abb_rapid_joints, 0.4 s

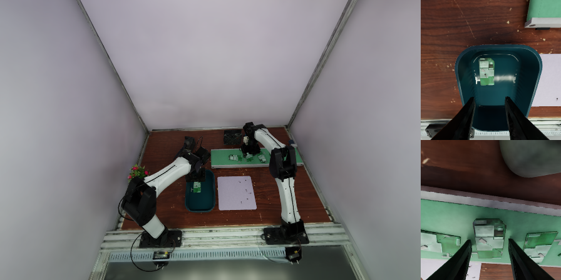R joints 12 137 120 -69 1 4, 460 -205 45, 0 0 -100, 14 -99 0, 55. L joints -36 95 73 -62 -5 -36, 266 129 111, 12 1 -99, 0 -100 -1, 47. Camera -106 35 898, 64 1 -77, -2 -100 -3
T_ROB_R: MoveAbsJ [12.4,136.6,119.7,-69.3,1.5,4.1], vmax, fine, tool0;
T_ROB_R: g_MoveTo 55.3;
T_ROB_L: MoveAbsJ [-35.6,95.0,73.1,-61.8,-5.4,-36.1], vmax, fine, tool0;
T_ROB_L: g_MoveTo 47.0;

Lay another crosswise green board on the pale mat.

T_ROB_R: g_MoveTo 50.9;
T_ROB_L: MoveAbsJ [-35.6,95.0,73.4,-62.0,-5.6,-36.4], vmax, fine, tool0;
T_ROB_L: g_MoveTo 47.7;
